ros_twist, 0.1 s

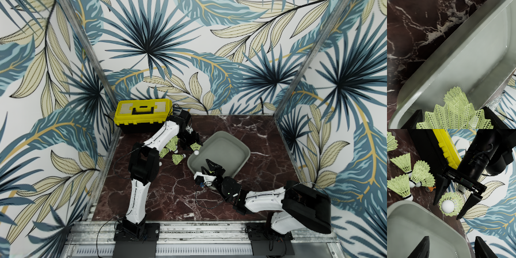R 262 -10 167, 85 52 -10, 36 -41 84, 49. L 394 29 121, -8 -56 -82, 17 -82 55, 62. Camera -88 63 897, 62 -2 -79, -1 -100 2

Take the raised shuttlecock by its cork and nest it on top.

right_twist: {linear: {x: -0.008, y: 0.019, z: -0.003}, angular: {x: -0.01, y: -0.10, z: -0.01}}
right_gripper: {position: 0.050}
left_twist: {linear: {x: -0.010, y: -0.011, z: 0.012}, angular: {x: -0.04, y: 0.10, z: 0.08}}
left_gripper: {position: 0.044}
